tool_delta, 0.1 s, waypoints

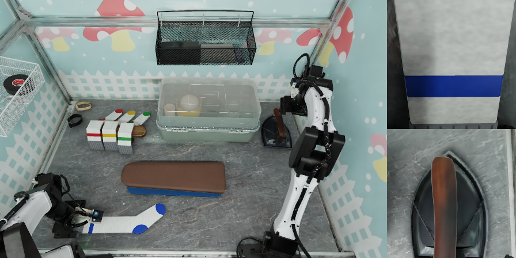R 407 708 636, 3 92 39, 100 0 -8, 66. L -389 857 230, 8 100 -1, 2 -1 -100, 77. Camera 871, 1 79 61, 100 -2 0

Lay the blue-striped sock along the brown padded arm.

R500500500500500500499 L497500505500499500458
